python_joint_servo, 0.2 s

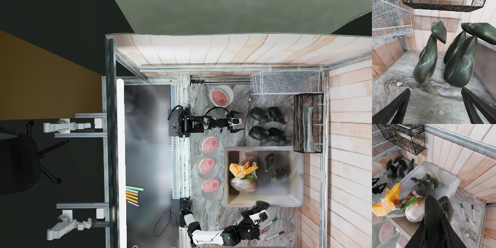R joints 14 100 132 -72 -12 -15, 405 -166 401, 66 40 -63, 55 -84 4, 22. L joints 0 91 13 66 -3 -3, 372 310 105, 98 4 -20, 5 -100 4, 95. Camera 44 358 2020, -1 -3 -100, 100 -2 -1
right.servo_j([0.252, 1.748, 2.298, -1.252, -0.217, -0.260])
right.gripper.move(0.022)
left.servo_j([-0.005, 1.583, 0.230, 1.153, -0.050, -0.059])
left.gripper.move(0.095)

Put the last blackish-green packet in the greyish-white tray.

right.servo_j([0.289, 1.830, 2.317, -1.110, -0.205, -0.203])
right.gripper.move(0.000)
